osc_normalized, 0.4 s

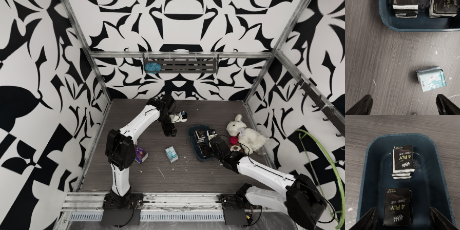R 276 -159 109, 70 16 -70, 22 -98 -1, 66. L 344 56 179, 7 -34 -94, -97 -25 2, 80. Camera -124 64 897, 62 -1 -78, 0 -100 1

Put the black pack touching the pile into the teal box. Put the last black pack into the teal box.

[-0.095, -0.232, 0.250, 0.049, -0.103, -0.014, -0.53, 0.000, 0.006, -0.005, 0.004, 0.006, -0.002, -0.88]
